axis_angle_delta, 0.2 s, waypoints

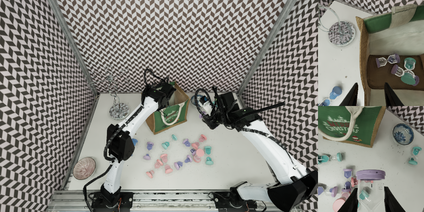R 322 -173 252, 54 22 -81, 57 -81 16, 35. L 441 115 205, 54 30 -79, 44 -90 -5, 41. Camera -112 62 883, 63 1 -77, 0 -100 -1

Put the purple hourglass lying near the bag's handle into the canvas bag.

right position: 0.0 0.0 0.0; gripper: 1.8
left position: 0.2 0.4 1.4; rotation: -0.52 -0.86 -0.04 3.1; gripper: 4.0
